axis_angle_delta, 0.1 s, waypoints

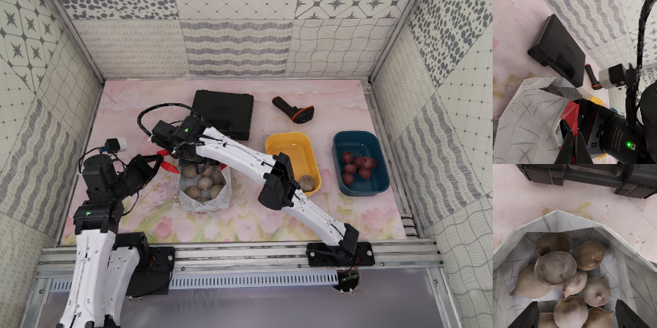R 284 116 129, 40 -8 -91, -2 -100 8, 68. L 229 230 217, 79 -48 -37, 4 -57 82, 4. Camera -188 4 925, 49 -3 -87, -3 -100 1

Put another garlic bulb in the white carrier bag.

right position: -3.4 -0.6 3.8; rotation: -0.95 -0.31 0.04 1.1; gripper: 6.8
left position: 0.0 -0.1 0.1; rotation: -0.24 -0.68 -0.69 0.7; gripper: 0.0
